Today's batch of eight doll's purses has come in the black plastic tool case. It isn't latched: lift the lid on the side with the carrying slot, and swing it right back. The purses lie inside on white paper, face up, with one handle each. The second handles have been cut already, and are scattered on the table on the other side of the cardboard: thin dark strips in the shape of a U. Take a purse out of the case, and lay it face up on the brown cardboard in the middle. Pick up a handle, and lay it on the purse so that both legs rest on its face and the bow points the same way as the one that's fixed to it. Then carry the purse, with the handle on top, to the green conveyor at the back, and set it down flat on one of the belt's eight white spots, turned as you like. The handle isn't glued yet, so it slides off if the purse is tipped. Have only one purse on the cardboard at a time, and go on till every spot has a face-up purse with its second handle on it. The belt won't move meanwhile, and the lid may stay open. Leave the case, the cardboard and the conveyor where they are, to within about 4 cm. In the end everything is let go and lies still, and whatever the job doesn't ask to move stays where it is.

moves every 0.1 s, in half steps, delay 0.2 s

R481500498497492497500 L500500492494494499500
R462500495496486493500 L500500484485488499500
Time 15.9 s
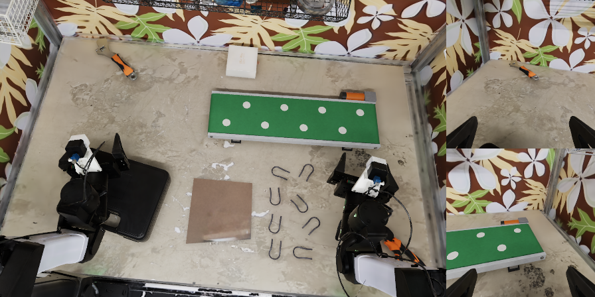C569 R590692318530515594595496470095 L430690331486513598599495515096

R435500493493476487500 L500498473476478495493
R419500489491470481500 L496500468468472495493
R412502486491466480495 L491514463459464493490
R410506487489464478495 L483532455450460496493
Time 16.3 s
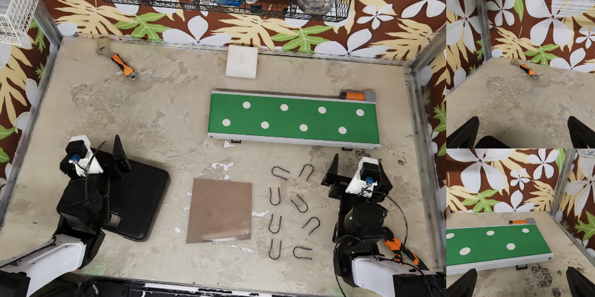C569 R584691318523514596597493477095 L432687328483517597598493518091

R408510485488464476495 L479542447445458495492
R408510485490464474500 L474542443445458495495
R408512485491464473500 L475534438449456494492
R410510487491464473500 L474528434453456491494
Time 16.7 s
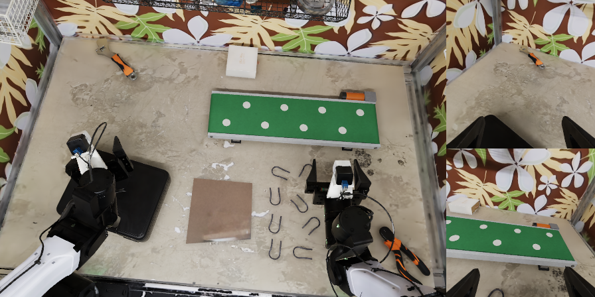C569 R569690316506515599599483496089 L433686324472535589594492533080

R410504487496464474500 L475522432454456490492
R408498487498464474500 L473522430456456490495
R405492490502464475494 L475518430458458488492
R405490490504464474494 L477514429460458487494
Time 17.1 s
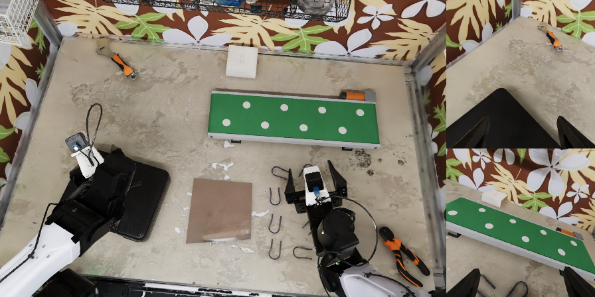C569 R555692313489519597594471516089 L434688318461555574586493550070

R406492486504464474494 L481510430461460483492
R407498483504464474500 L485510430460460481495
R408500479504462474500 L487508429462462478492
R408500477506462474500 L489508429462462478495
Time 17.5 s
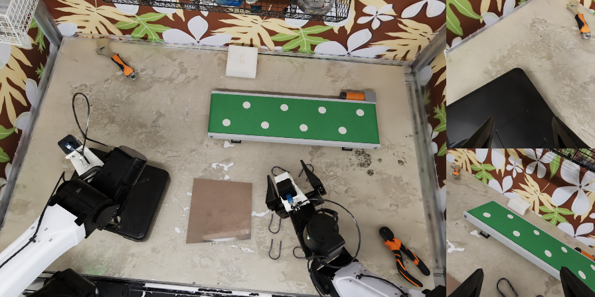C569 R540691311472519594586460533081 L433689311455570555575495566060

R407498473508460473500 L491506428463462476492
R406500469508460475500 L491504428465460474495
R408500467510460475494 L491502430467462473492
R409500464513460476494 L494500432467462473495
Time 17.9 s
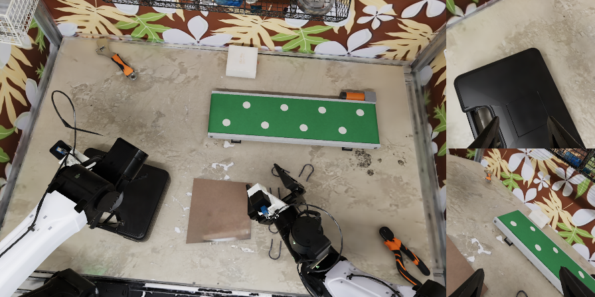C569 R526691306456521588572450548080 L434689304458583537562496578050

R408498460513460476494 L496500431468464471492
R410496458515460478500 L498498433470464468494
R411492454518460479500 L500498432472466470492
R415496453518460479500 L503492436476466469495
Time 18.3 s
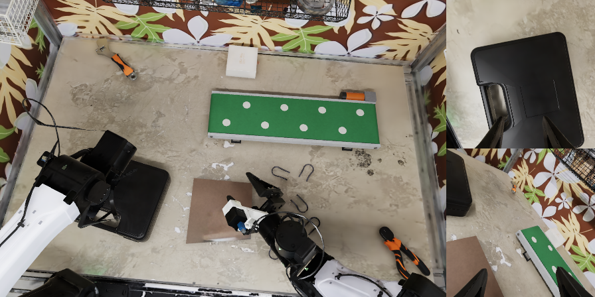C569 R513691300442522578555439558073 L433689297467592520546497589040

R416496450518460481500 L502490450482476478500
R416496448521460483500 L501490463487486487500
R415496446521460485494 L500490473489494497500
R415496446521460487494 L497490478492496500500
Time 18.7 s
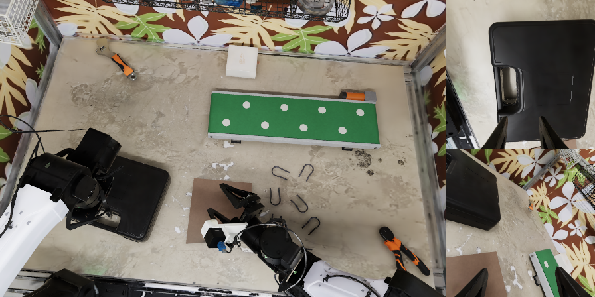C569 R500691293429522567536430562072 L434690292479598508532499595034

R440488463519470491500 L493490481492498502500
R444486466517472496500 L493492481492498502500
R449486469516474496500 L494492483494498501500
R444490466516474496500 L495494489
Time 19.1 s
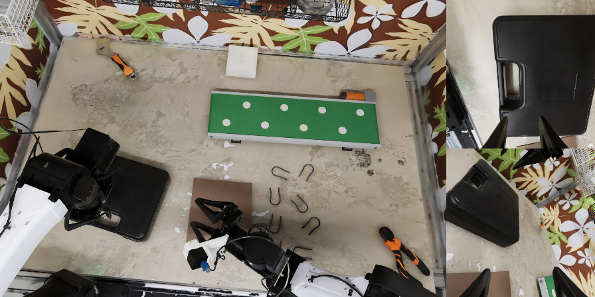C569 R490692286420523555520423561066 L435689290481598505531501595034

R454488472512480499500 L496496493
R461490476512482499495 L497498497
R466490479510484500495
R467488481508486500500
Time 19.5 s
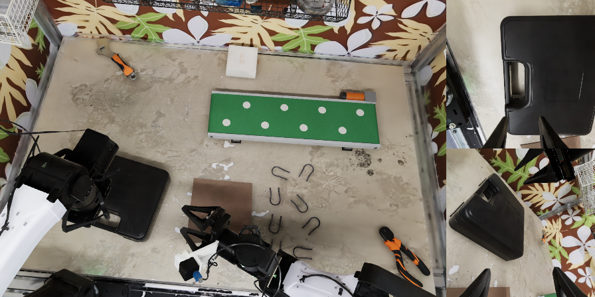C569 R484691282415522548512419558065 L434689288480598503530503595034

R469488483508486500500
R471490482506488501500
R473494484506488501500
R473496484506488501500
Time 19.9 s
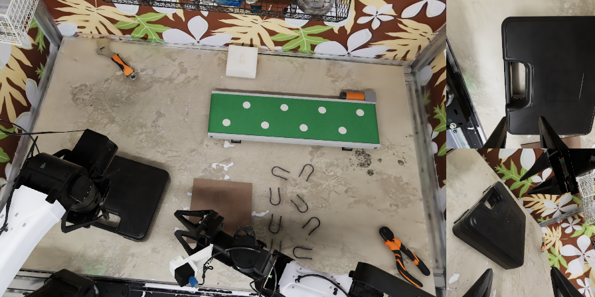C569 R480690280412521544508417555062 L434688288481598503530503595034

R476494485506490501500
R481492488504492501500
R484490492503494503500
R486490495503494503500
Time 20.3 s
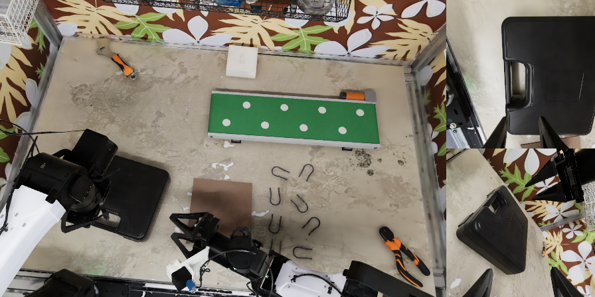C569 R478691278411521541505416553062 L434688288481598503530503595034

R486492495
R489492497
R489492497
R491492498
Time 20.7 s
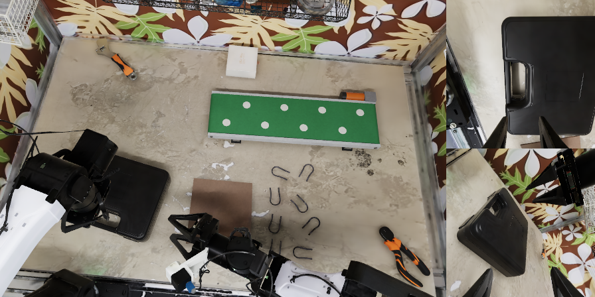C569 R478691277411520540504415553062 L434688288481598503530503595034

R493496498
hold
hold
hold
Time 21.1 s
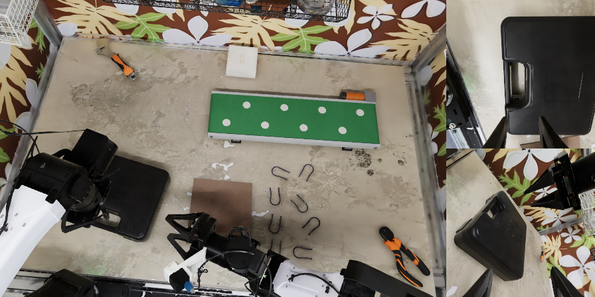C569 R477690277410519539505415552062 L434688288481598503530503595034

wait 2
L496518493500500498500
L492536485497500495500
L488558474496500491500
L489570472497502486500
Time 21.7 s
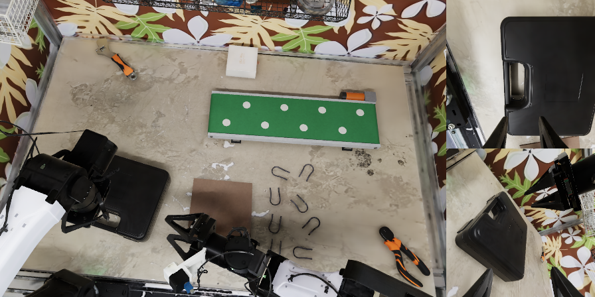C569 R476690277410519538504415552062 L433690288481598503529503596034

L494576477499506486500
L501572485501506485500
L506556499501508487500
L508546508504506491500
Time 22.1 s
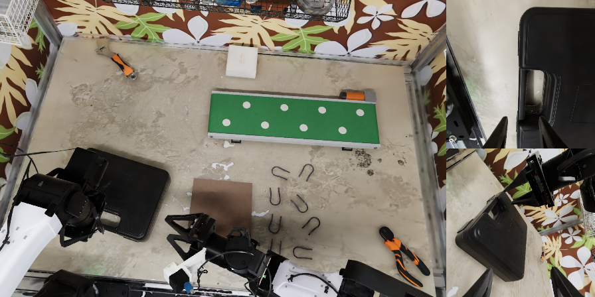C569 R476690277410519538504415552062 L430701281485599499527505596034

L509540512505506495500
L507538511503506495500
L506534507
L506528507
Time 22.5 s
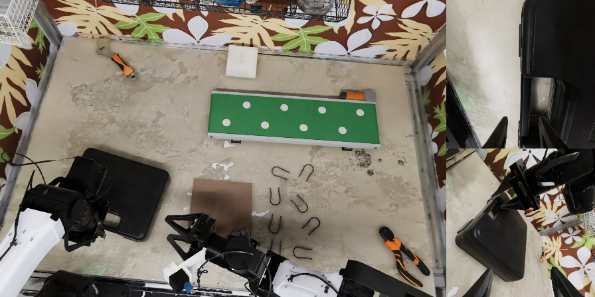C569 R476690277410519538504415552062 L430709281489599500528504596034

L505526505
L505524505
L502524501
L502522501
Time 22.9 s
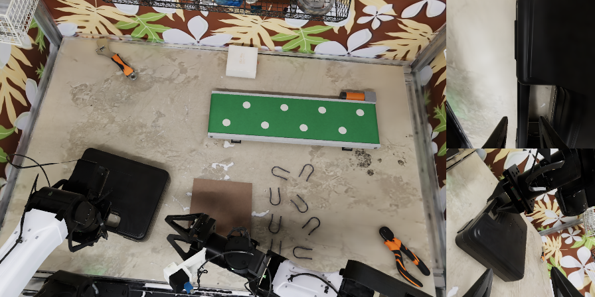C569 R476690277410519538504415552062 L430713281489599501528502596034

L502520501
L504514501
L502510500
L501506498
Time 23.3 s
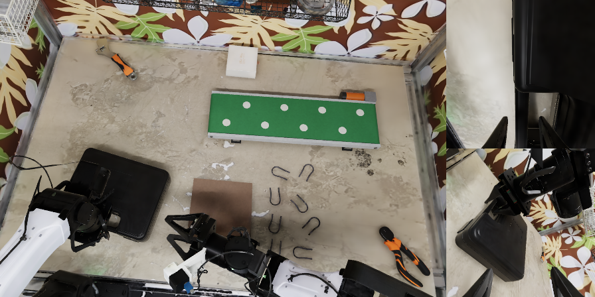C569 R476690277410519538504415552062 L430715282490599501529502596034

L501506496
L503506495
L503506495
L501506496
L501504496
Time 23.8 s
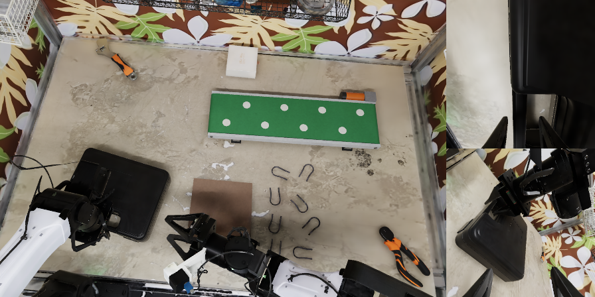C569 R476690277410519538504415552062 L430716282490599501529502596034

hold
hold
hold
hold
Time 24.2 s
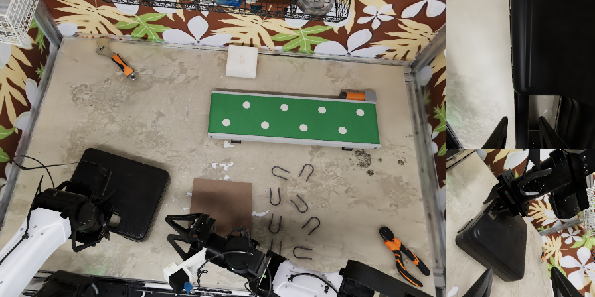C569 R476690277410519538504415552062 L431716282490600500530503595034

L500498500500500502495
L501494498500500502495
L500494498500500502495
L500494498500498502495
L498496499500498502495
L498494499500498502495
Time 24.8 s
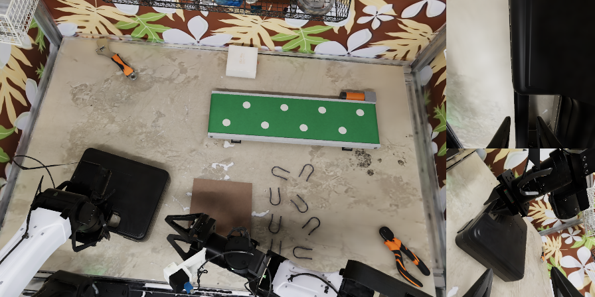C569 R476690277410519538504415552062 L431716282490600500530503595028

L498494499500498502495
L498494499500498502495
L498494500500498502495
L498496500500498502495
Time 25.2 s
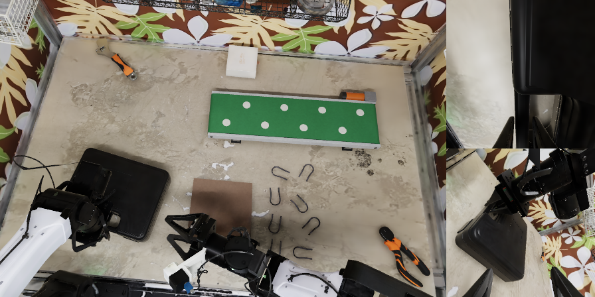C569 R476690277410519538504415552062 L431716281490600500530503595020

L499496502502498501495
L499496504502500500495
L499496502500500500495
L498498500500500500495
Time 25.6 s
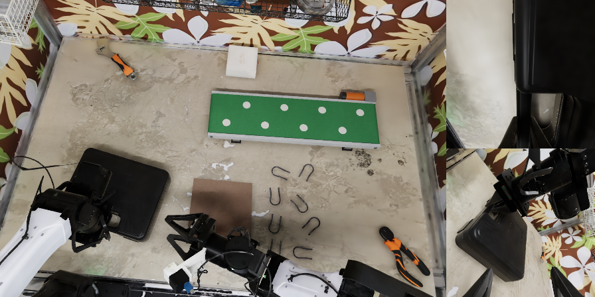C569 R476690277410519538504415552062 L431716281490599500530503595013

L498498500500500500495
L498498500498500500495
L496492493492500502508
L496484484485500506500
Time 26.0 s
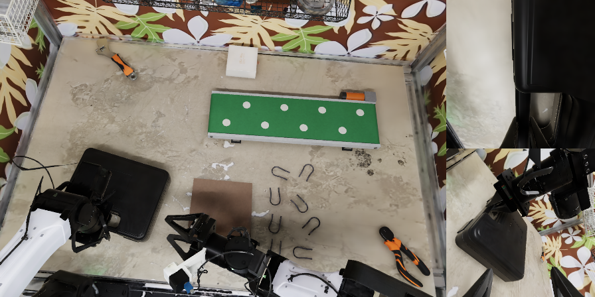C569 R476690277410519538504415552062 L431716281490599501530502595012

L496470483475500508500
L493458479467500510500
L494446483462498513500
L495438487460500514500
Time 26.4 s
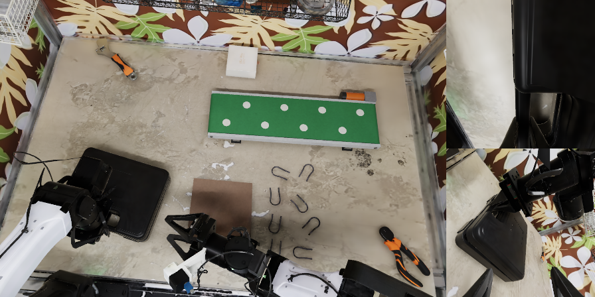C569 R476690277410519538504415552062 L431713282488599494530509595012

L497432495462500513500
L498430500468500512500
L502436508476500510500
L503440512481498507500
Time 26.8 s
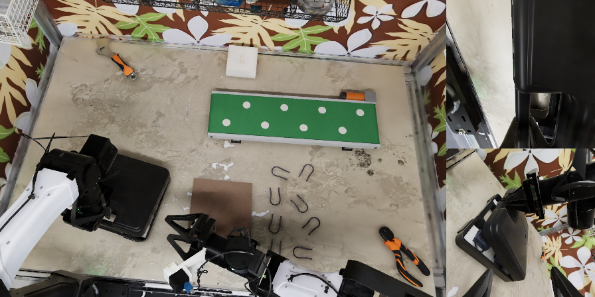C569 R476690277410519538504415552062 L431703283483596477529527592013

L502458510487498505500
L502472508493500504500
L502482508
L502482510
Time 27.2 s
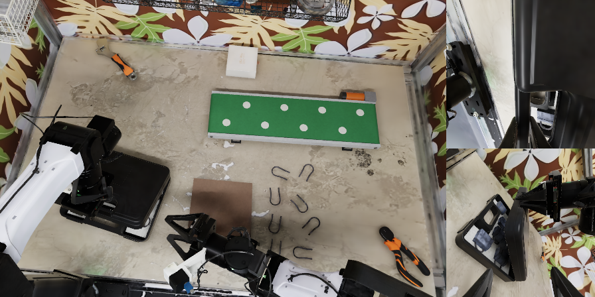C569 R476690277410519538504415552062 L432696286481593469528536589014

L503484514
L503486512
L500490508
L500494508
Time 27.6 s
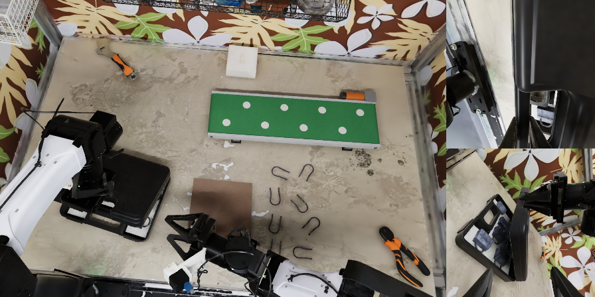C569 R476690277410519538504415552062 L433694287480592467528538588014

L500494508
L500494508
L500494508
L499494506
L499498506504500501508
L499498504
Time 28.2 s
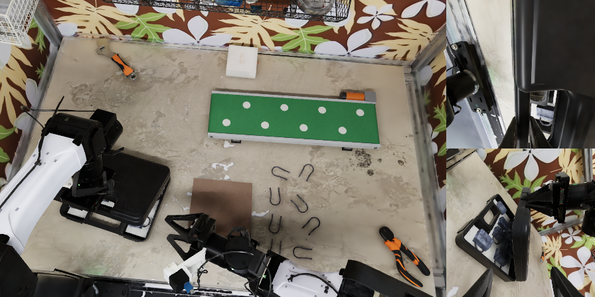C569 R476690277410519538504415552062 L433693288480592467528538588014

hold
hold
hold
hold
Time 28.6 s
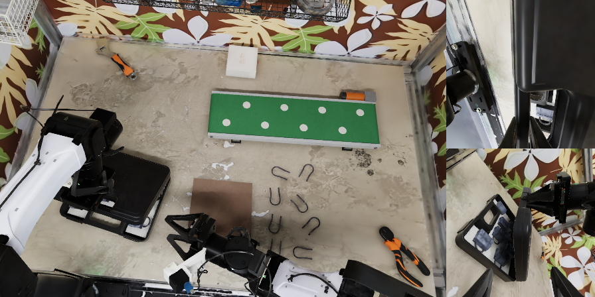C569 R476690277410519538504415552062 L433693288480592467528538588014

R484500510
R469502518
R447506529
R440512533
R455512525
R462514522
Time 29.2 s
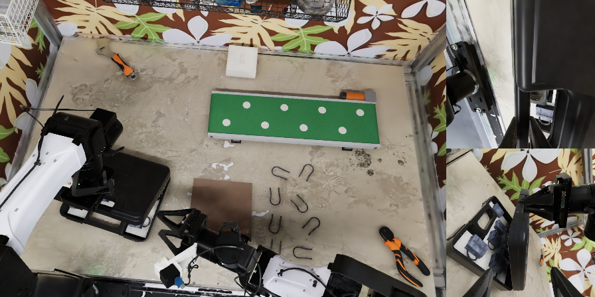C569 R470690280409518539505415552062 L433693288480592467528537589014

R467514516
R465516517
R469516516
R481512509
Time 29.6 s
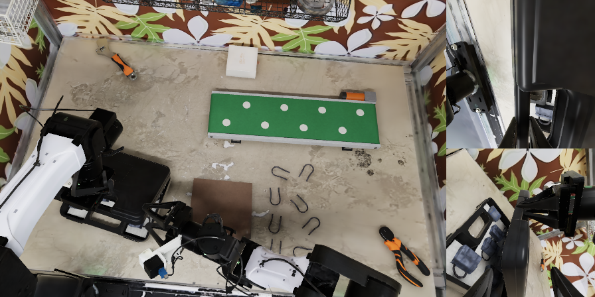C569 R463690284409517539506415552062 L433693288480593468528537589014

R483512508497500497495
R485512506497500497495
R483512506497500497494
R485514506497500497494
